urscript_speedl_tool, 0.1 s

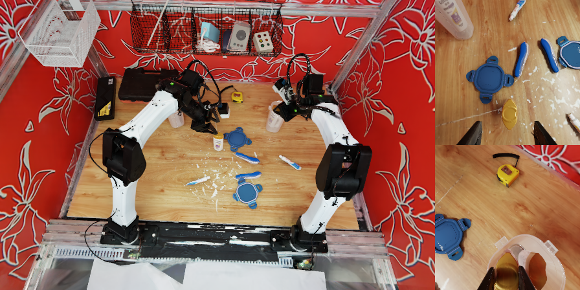R 249 752 578, -41 76 51, 78 0 62, 25. L -3 735 483, 64 77 -6, -15 4 -99, 49. Camera 908, 1 88 48, 100 -1 0

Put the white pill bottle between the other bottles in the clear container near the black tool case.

speedl(in_tool([0.000, 0.000, 0.000, 0.00, 0.00, 0.00]), a=5) # right
rq_move(255) # right
speedl(in_tool([-0.003, -0.001, 0.006, 0.01, 0.04, 0.01]), a=5) # left
rq_move(118) # left
